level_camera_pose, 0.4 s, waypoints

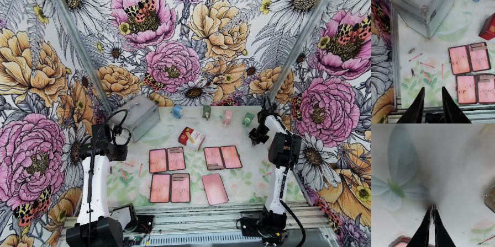R 453 871 576, 1 100 -1, 72 -1 -70, 9. L -284 680 388, 1 88 47, 100 1 -3, 30. Camera 885, 2 76 64, 100 -2 0
R613718394501600499572499430009 L429670347501588547600501497030

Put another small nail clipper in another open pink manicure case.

R597703391500600499572499430003 L429670347500588547600501497030
